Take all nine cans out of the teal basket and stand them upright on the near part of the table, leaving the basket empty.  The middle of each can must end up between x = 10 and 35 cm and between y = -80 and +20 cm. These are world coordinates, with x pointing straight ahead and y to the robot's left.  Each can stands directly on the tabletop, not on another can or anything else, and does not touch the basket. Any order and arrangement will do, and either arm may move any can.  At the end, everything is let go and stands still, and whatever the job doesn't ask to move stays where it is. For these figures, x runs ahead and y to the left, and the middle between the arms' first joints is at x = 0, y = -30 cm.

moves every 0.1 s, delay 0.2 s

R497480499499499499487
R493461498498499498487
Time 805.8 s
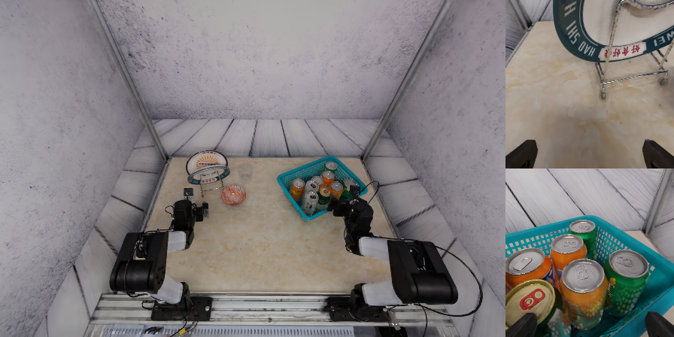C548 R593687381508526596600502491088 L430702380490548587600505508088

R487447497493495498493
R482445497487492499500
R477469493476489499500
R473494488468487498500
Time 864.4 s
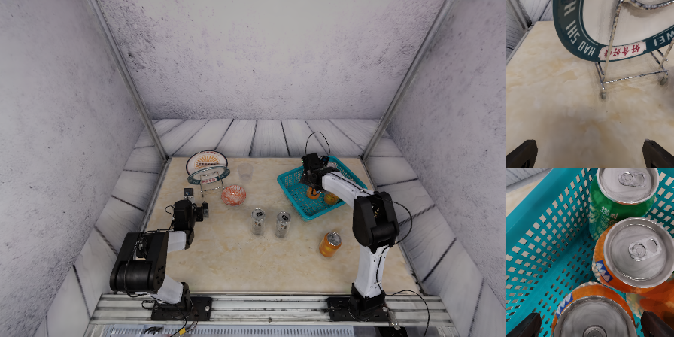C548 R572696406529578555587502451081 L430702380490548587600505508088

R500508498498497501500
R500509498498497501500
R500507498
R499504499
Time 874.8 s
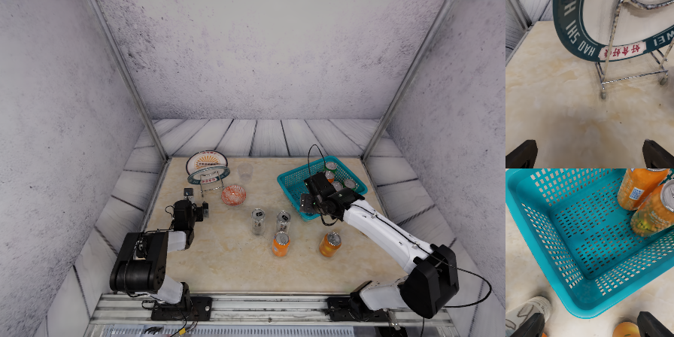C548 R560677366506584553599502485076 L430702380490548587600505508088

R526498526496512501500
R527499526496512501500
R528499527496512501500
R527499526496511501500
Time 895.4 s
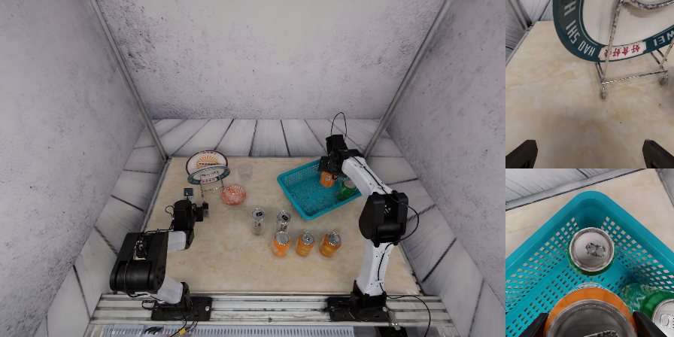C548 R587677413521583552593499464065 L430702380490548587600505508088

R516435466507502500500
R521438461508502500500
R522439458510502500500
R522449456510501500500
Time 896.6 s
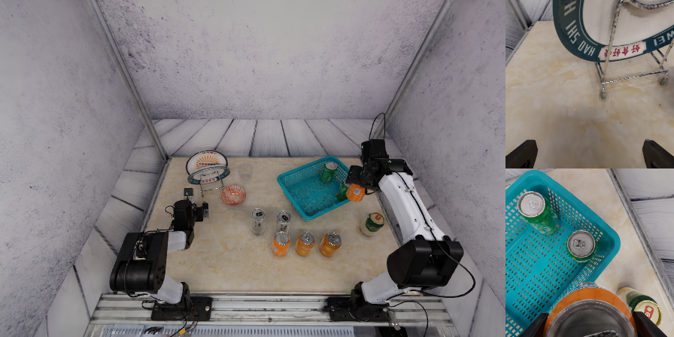C548 R604660376525584548591497458065 L430702380490548587600505508088

R516475466511497499500
R515476465510497499500
R514479464509497499500
R513479464509496498500
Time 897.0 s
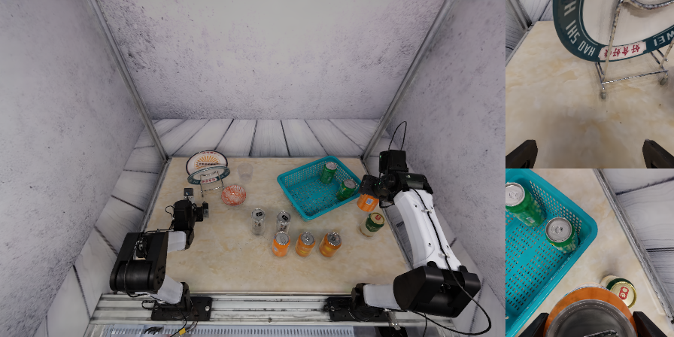C548 R611659363526583550590499456065 L430702380490548587600505508088

R513481464508496498500
R513483463507496498500
R512486463507495498500
R511489464507494498500
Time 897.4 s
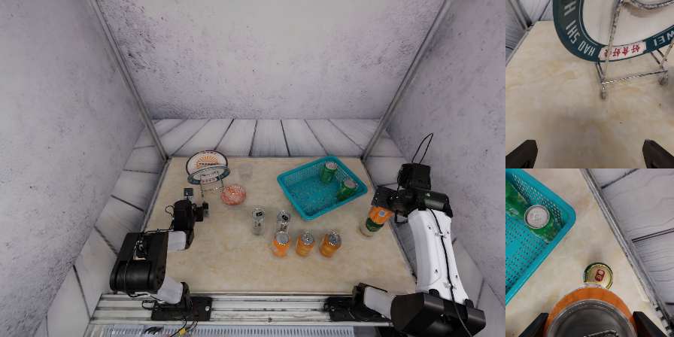C548 R618657350527582550588499453065 L430702380490548587600505508088

R509492466506494497500
R504504478506493497500
R499516489507492497500
R497523498507492497500
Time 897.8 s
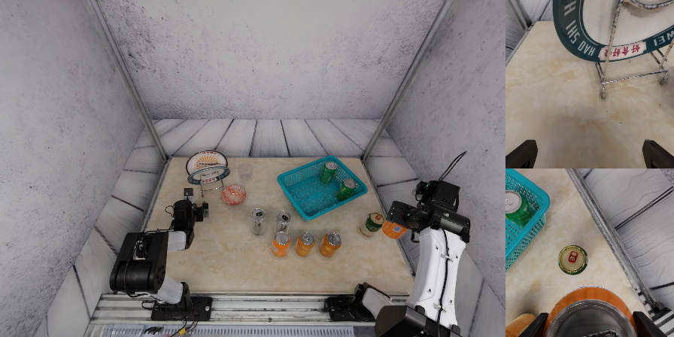C548 R624660336529582548587498450065 L430702380490548587600505508088

R498522507510493496500
R502517514512494494500
R504515518514495493500
R505516518514496493500
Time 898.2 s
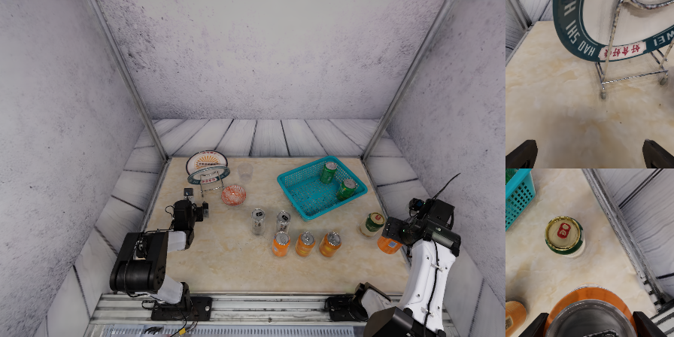C548 R622676332524586545588499453065 L430702380490548587600505508088

R506517519514496493500
R507515519514497493500
R508500519514497493500
R509495520514497492500
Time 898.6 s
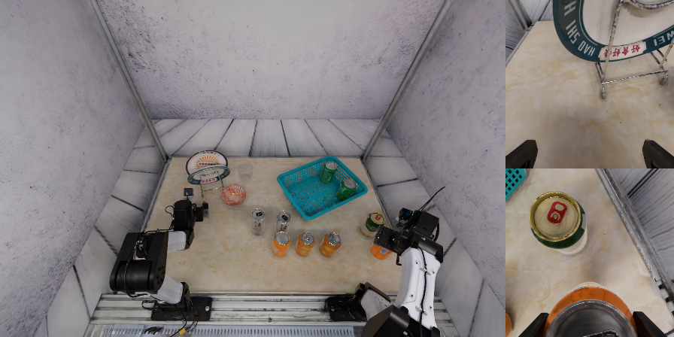C548 R621691332523586545589500454065 L430702380490548587600505508088

R509492521514497492500
R507496519513497493500
R506496516512497494500
R506492516512497494500
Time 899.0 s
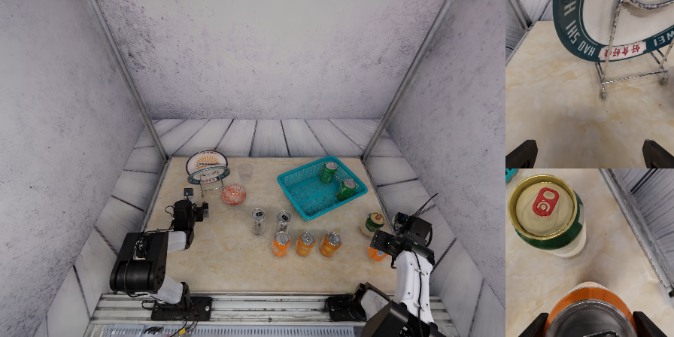C548 R622697333525585547589499454065 L430702380490548587600505508088

R506489517512497494500
R506490517511497495500
R504492514510497496500
R503495512508497497500
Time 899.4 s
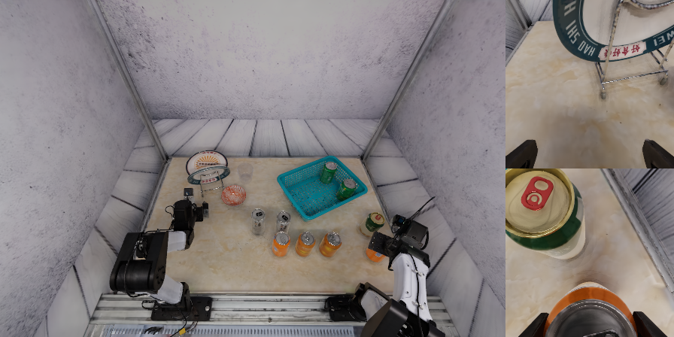C548 R623699334527583549589499454066 L430702380490548587600505508088

R501498510507497497500
R500499509506497498500
R499498507505497499500
R498499505504497499500
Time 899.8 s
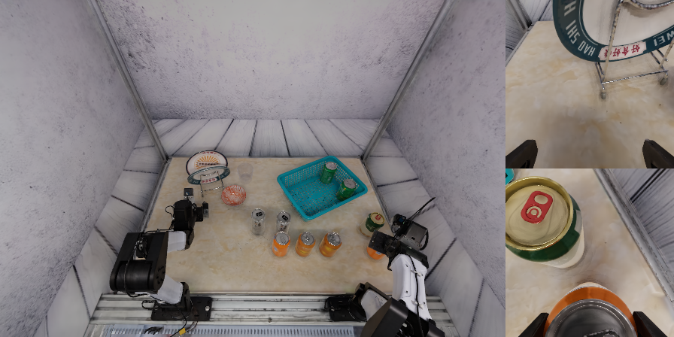C548 R624699336529580553589498454066 L430702380490548587600505508088

R497499504503497500500
R497499504503497500500
R497499503503497500500
R497499503502497500500
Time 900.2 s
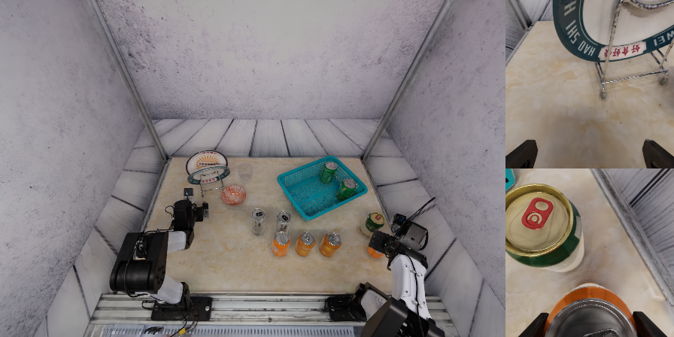C548 R624699336529579554589498454066 L430702380490548587600505508088

R497499502
R497499501
R497499501
R497499501
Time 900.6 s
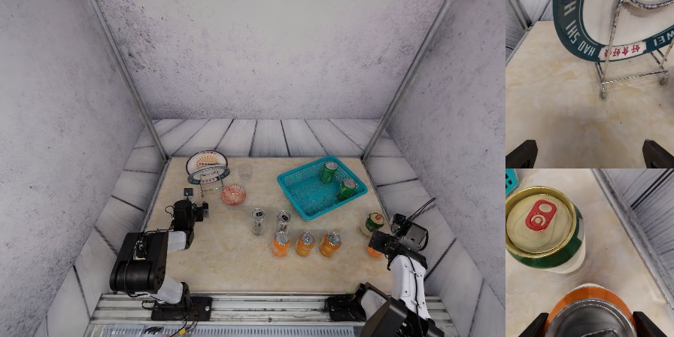C548 R624699337529578555590498456065 L430702380490548587600505508088

R498499501
hold
hold
hold
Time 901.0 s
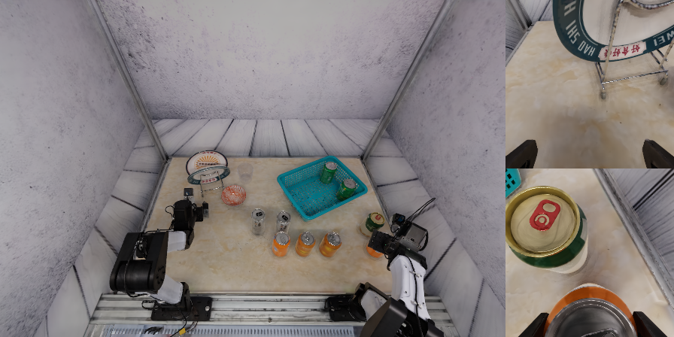C548 R624699337528578556590499456065 L430702380490548587600505508088

hold
R500499499500501500517
R500499499500501500517
R501499499500501500511
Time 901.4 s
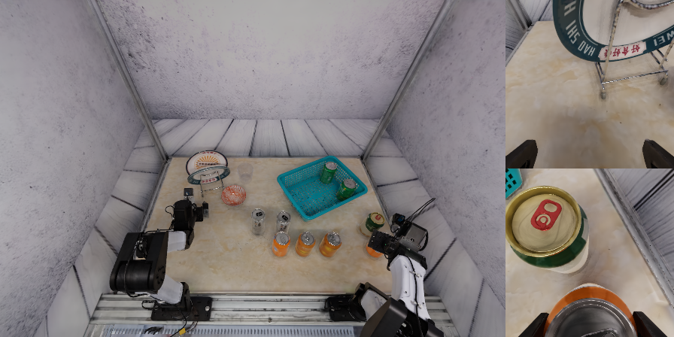C548 R624699337528578556590499457071 L430702380490548587600505508088

R501500499
R501501499
hold
R500482503
R499464506
R494450522500499499500
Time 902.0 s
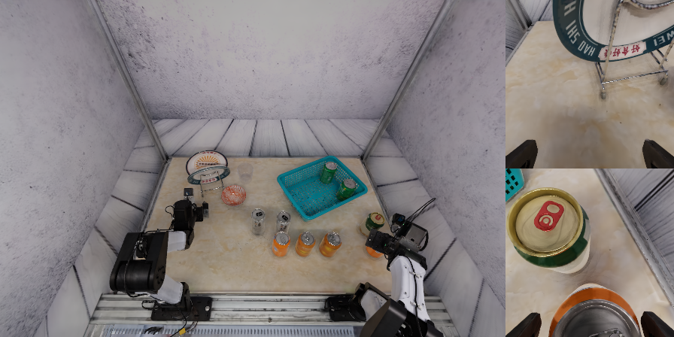C548 R623699337527579556590500456081 L430702380490548587600505508088

R491449533500498499500
R486470537498498501500
R488486534497500502500
R491493531497502501500
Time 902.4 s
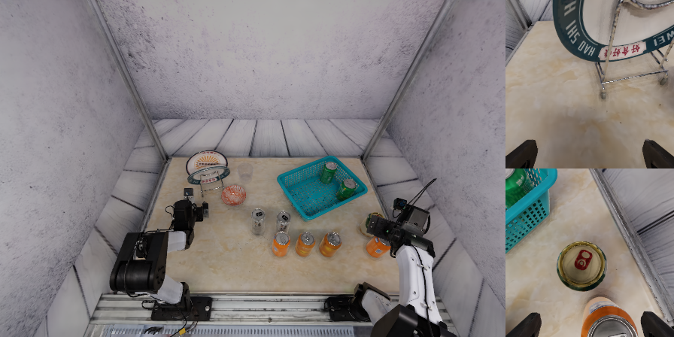C548 R619682348524577560593501463081 L430702380490548587600505508088

R492493535499502500500
R492491540501501498500
R493491541502500498500
R494491544503499498500
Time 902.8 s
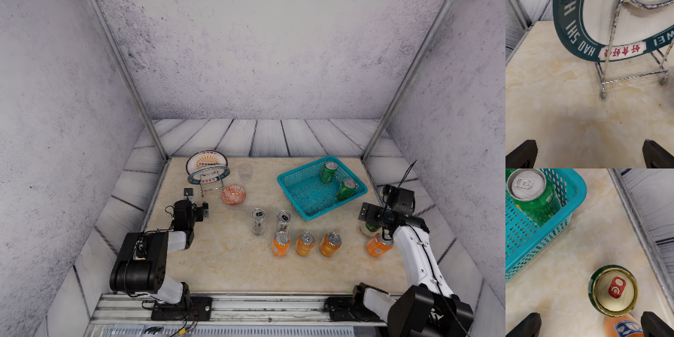C548 R614682358519580556594502465081 L430702380490548587600505508088

R494489547504499497500
R493489547505498497500
R492490548505498497500
R492490548505498498500
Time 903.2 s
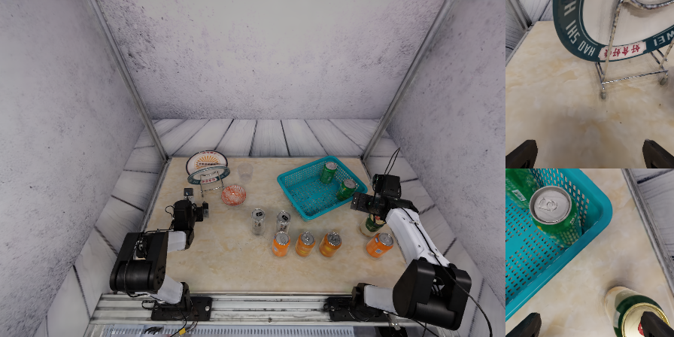C548 R609682371517581556595501469081 L430702380490548587600505508088

R492491548505498498500
R491491548504497498500
R491492548504497498500
R491492547504497497500
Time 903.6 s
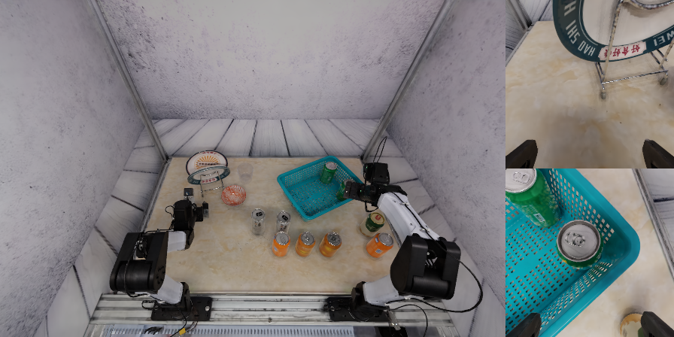C548 R605682384514581557596502474081 L430702380490548587600505508088

R489494546503497498500
R489495547503497498500
R489495545502497498500
R489498543501498498500
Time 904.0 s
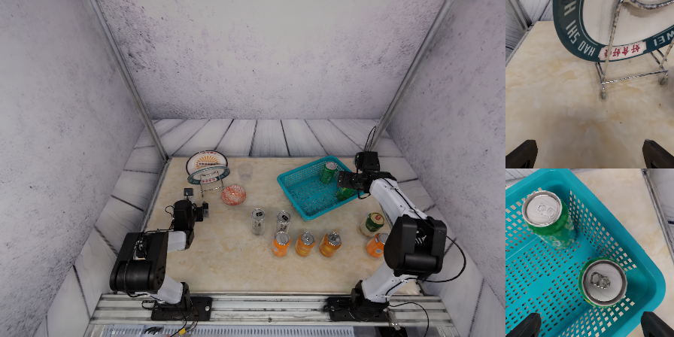C548 R601680398511579560598502479081 L430702380490548587600505508088

R488500540500498498500
R489501537499498498500
R492503525
R495503520
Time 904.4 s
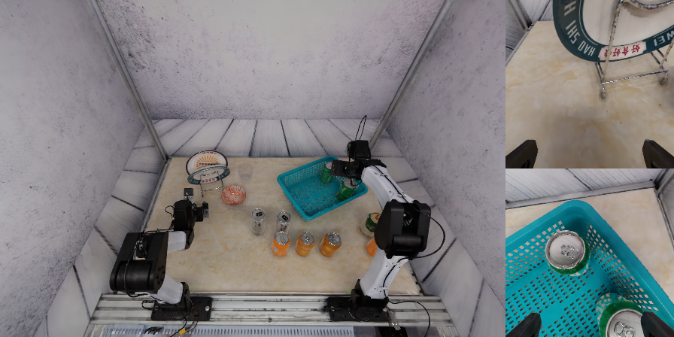C548 R597679413509578562598502483081 L430702380490548587600505508088

R495504518
R496503520499500498500
R495504517
R497505513
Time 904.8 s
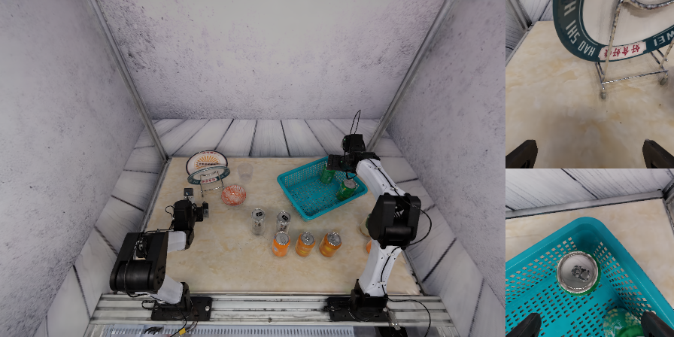C548 R595679419509578562599502484081 L430702380490548587600505508088

R497505512
R498504511
R498505511
R498505511
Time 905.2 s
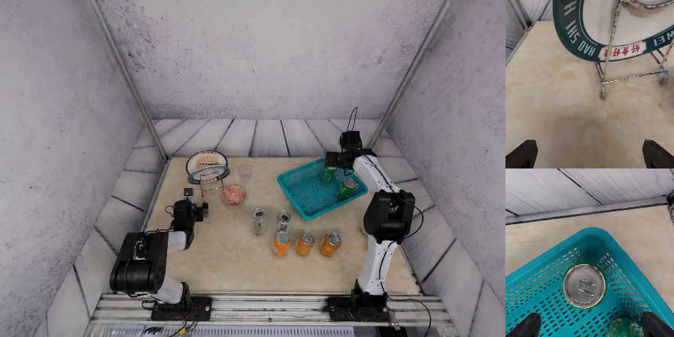C548 R594679423508578562599502484081 L430702380490548587600505508088

R498505510
R499505507
R499506504
R500505503
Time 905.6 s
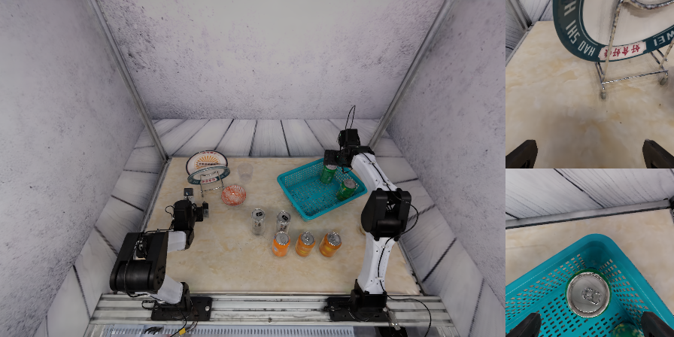C548 R593679425508578562599502485081 L430702380490548587600505508088

R501505504
R501505504
R501505504
R500504503
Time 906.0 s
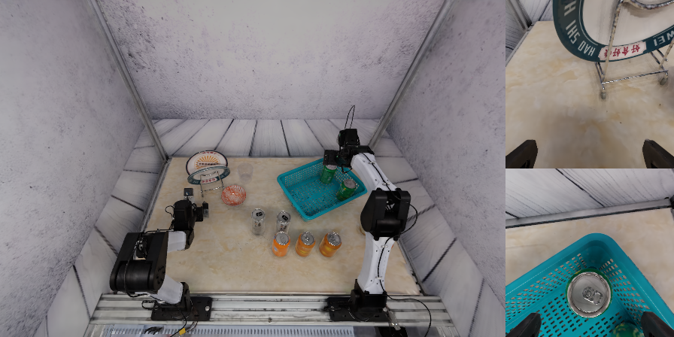C548 R593679425509579561599502484081 L430702380490548587600505508088

R500502502
hold
R501498501
hold
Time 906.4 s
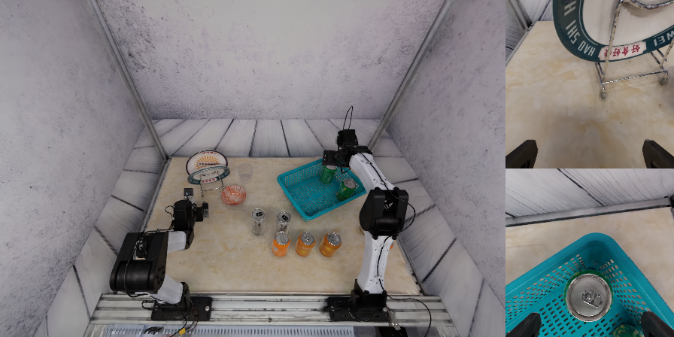C548 R593680425510579561599500484081 L430702380490548587600505508088

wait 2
R501514505
R501525510
R501527510
R501531508
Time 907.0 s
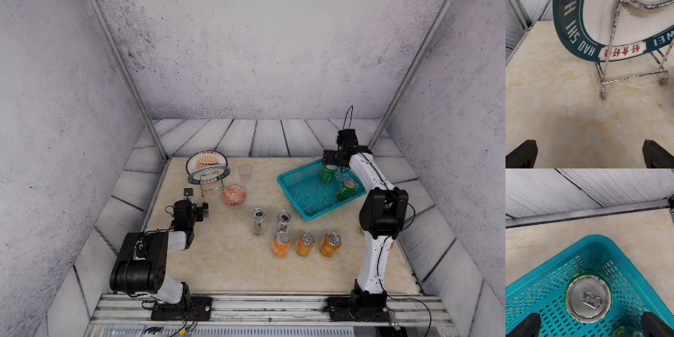C548 R593681427510579561599500484081 L430702380490548587600505508088

R502528505
R502524505
R502521505
R501516504
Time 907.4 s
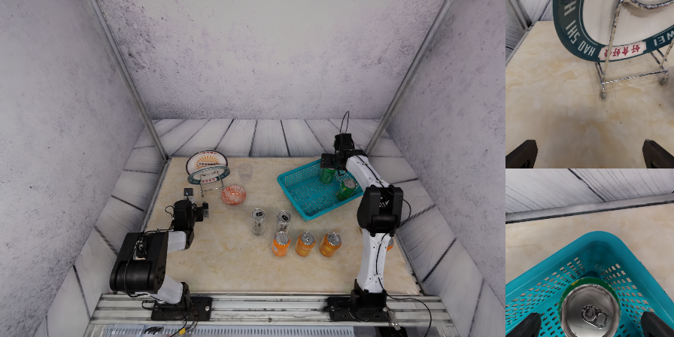C548 R593689428510579560599500484081 L430702380490548587600505508088

R501515503
R501514502
R502516501
R501518501
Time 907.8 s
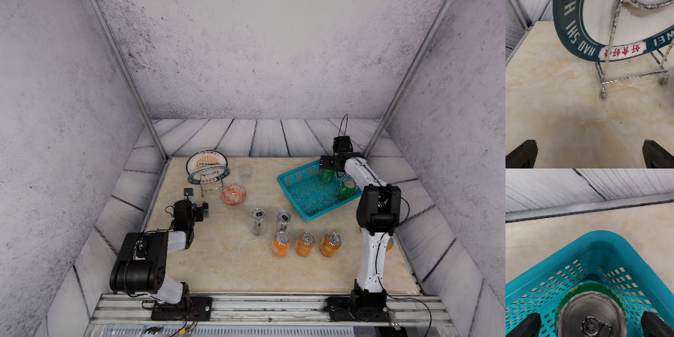C548 R593692429510579561599500484081 L430702380490548587600505508088

R501519500
R501517500
R502513499
R502510500
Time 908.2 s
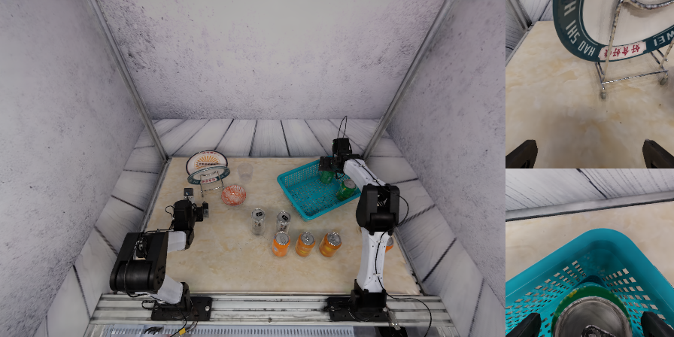C548 R593695430510579561599500484081 L430702380490548587600505508088

R501508499
R501508499
R501509498
R502509498
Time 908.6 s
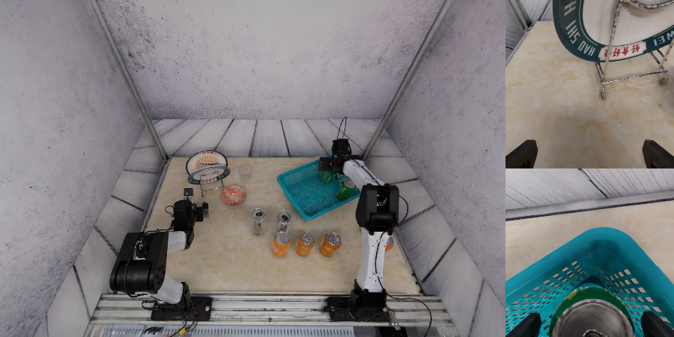C548 R593696430510578561599500484081 L430702380490548587600505508088

R501508498
R500504500
hold
hold
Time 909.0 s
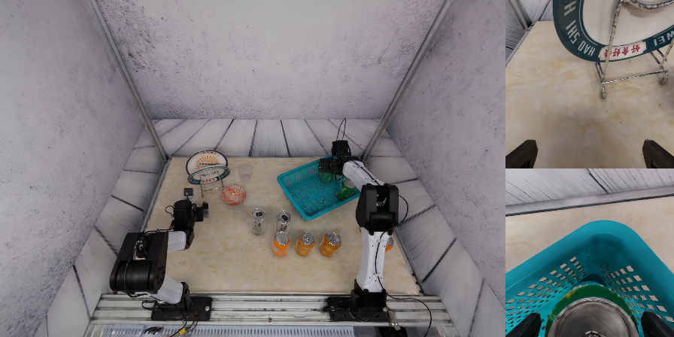C548 R593698429510579561599500484081 L430702380490548587600505508088

hold
hold
hold
R499501499499499500495
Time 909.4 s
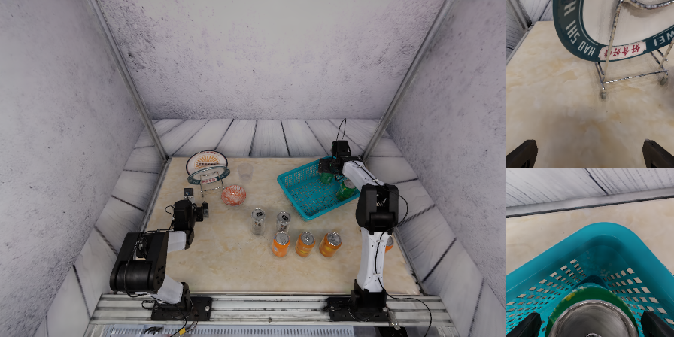C548 R593698430510578561599500484081 L430702380490548587600505508088

R499501499500499500495
R500500499500499500490
R500500499500500500490
R500497501500500500490
R500497501500500500490
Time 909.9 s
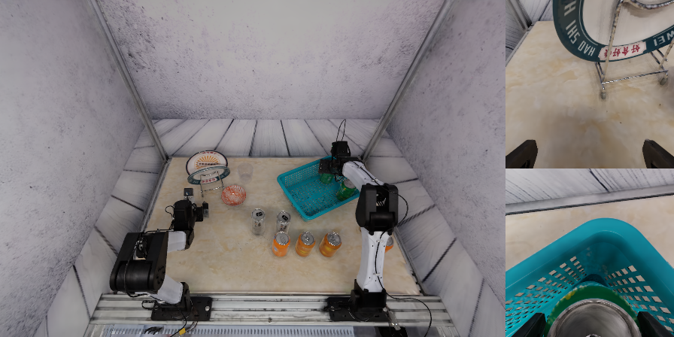C548 R593699429510579561599500484069 L430702380490548587600505508088

R500496501501500500490
R500497501500500500490
R500497501500500500495
R500497501500500500495
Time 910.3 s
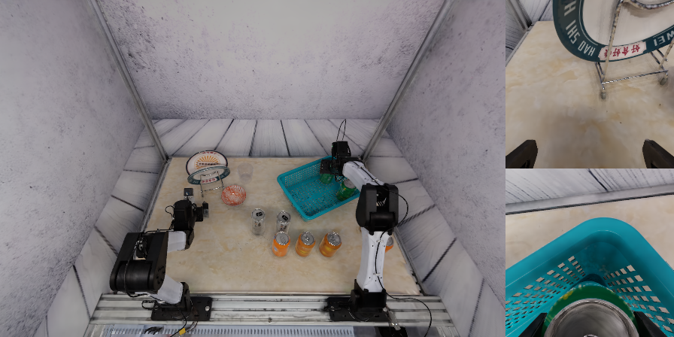C548 R593699429510579561599500483066 L430702380490548587600505508088

R500478500501500500495
R500459500501500500505
R500439500
R500420504505501500500
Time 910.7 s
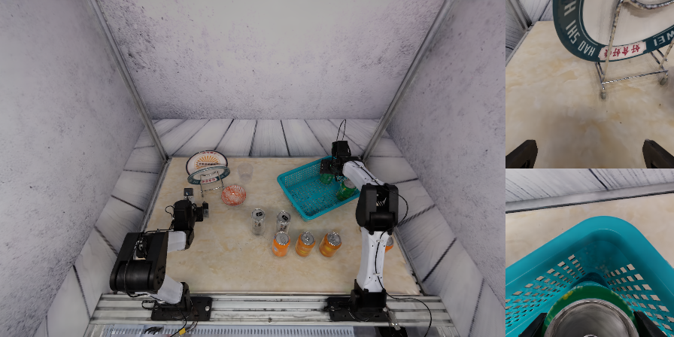C548 R593698428509581557599500484066 L430702380490548587600505508088

R500412503507502500500
R501416498505503500500
R503433478502505500500
R505449460499506500500
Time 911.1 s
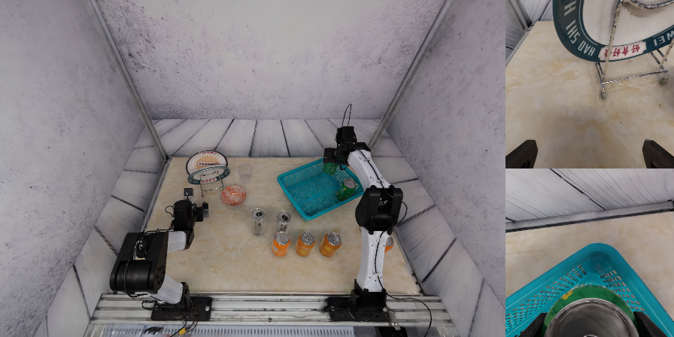C548 R593674430509578561599501484066 L430702380490548587600505508088

R507470447497506499500
R508468444501507499500
R509458451508507499500
R510453459513507499500
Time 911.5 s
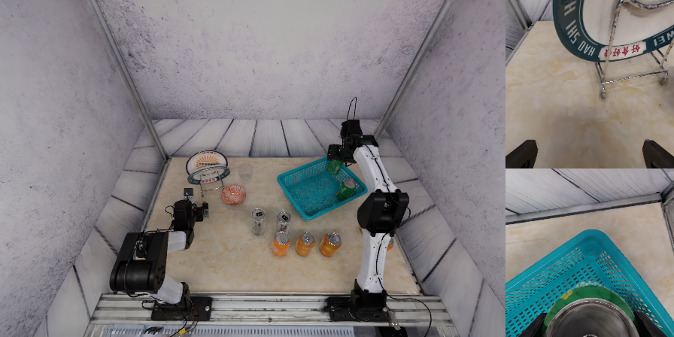C548 R593672416510585551598499481066 L430702380490548587600505508088

R510454465516507499500
R509461468516507498500
R508466467514507498500
R509467467514507498500
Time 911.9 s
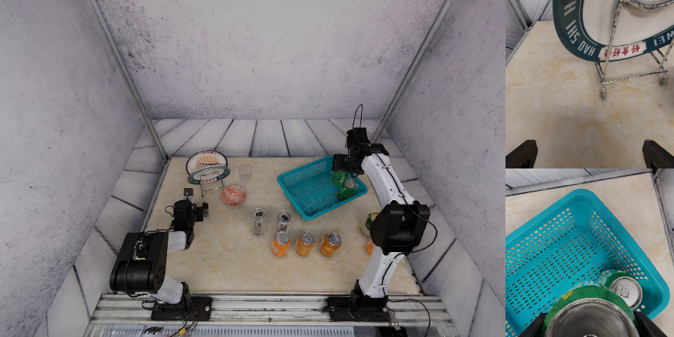C548 R594668402512586550598499479066 L430702380490548587600505508088

R510468468514507498500
R510468466514507498500
R509470465514507498500
R509472465513507498500
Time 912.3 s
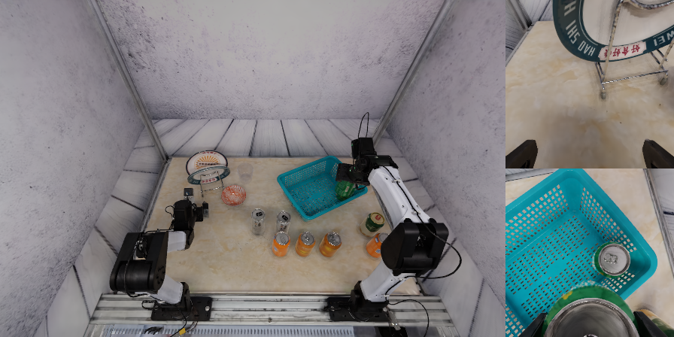C548 R595667387514585551597499475066 L430702380490548587600505508088

R510475464512507498500
R510478464512507498500
R511482463510507499500
R511492464509507499500
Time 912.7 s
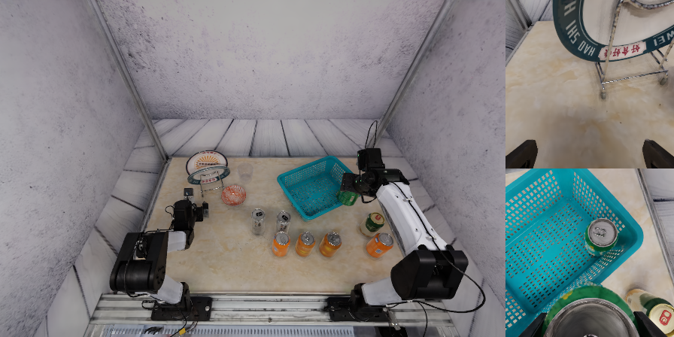C548 R595665373515583553596500473066 L430702380490548587600505508088

R511501466509508498500
R510508469508507498500
R508515483509507498500
R507518498511506498500
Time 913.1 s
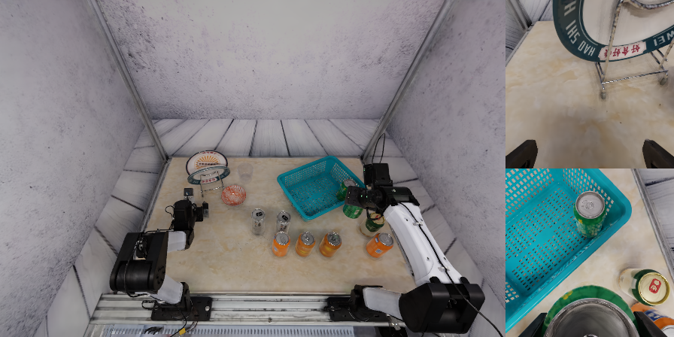C548 R597670359517584551595499469066 L430702380490548587600505508088

R507520507512506498500
R506522512513506498500
R506519515514505498500
R507515517515505498500
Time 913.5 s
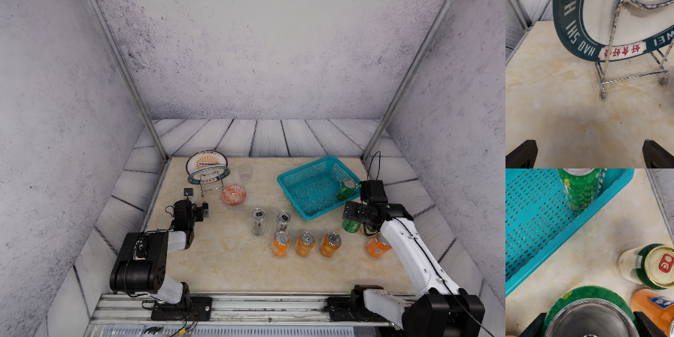C548 R597684354518586548594498467066 L430702380490548587600505508088

R507501518516505498500
R506498519515505498500
R506497519515504497500
R507501517513504497500
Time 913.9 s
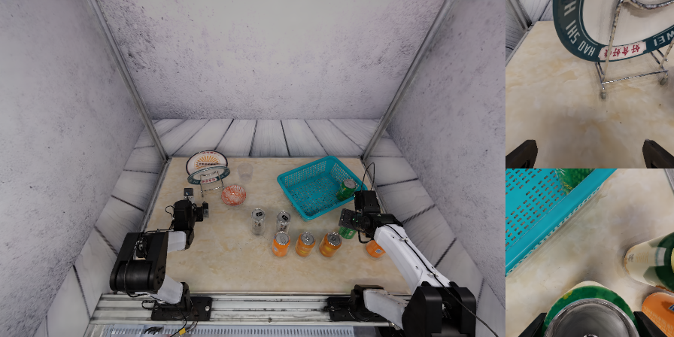C548 R597693354519585549594499466066 L430702380490548587600505508088

R507502514511504498500
R506499513510504498500
R506495514511504498500
R506495514511503498500
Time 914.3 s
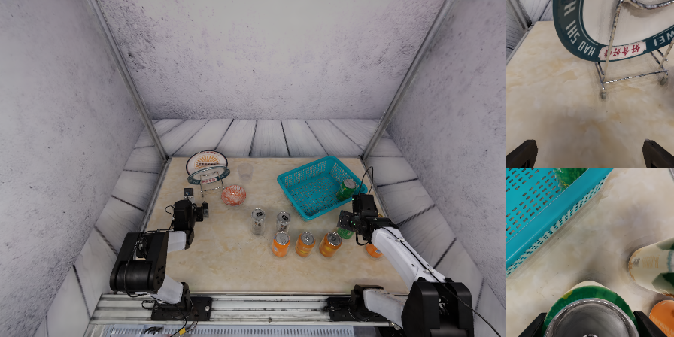C548 R597698355519584551594500465066 L430702380490548587600505508088

R506495513510504498500
R506496512509503498500
R505496512509503498500
R505497510508503498500
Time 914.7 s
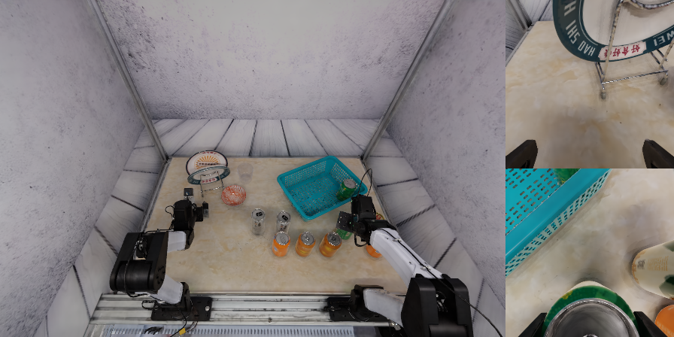C548 R597700356519583553594500465066 L430702380490548587600505508088

R505496507507503498500
R505496505506503498500
R505496504505503498500
R505496503505503498500
